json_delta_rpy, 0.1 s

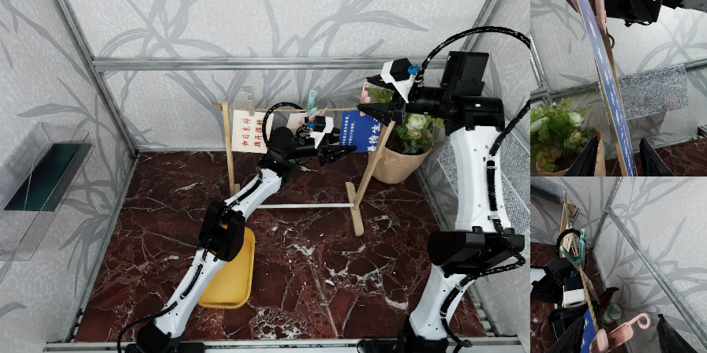R 457 -192 479, 52 83 -22, 81 -39 44, 68. L 458 -186 325, -10 -96 26, -98 5 -20, 40. Camera -123 50 886, 64 0 -77, -1 -100 0

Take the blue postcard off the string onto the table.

{}
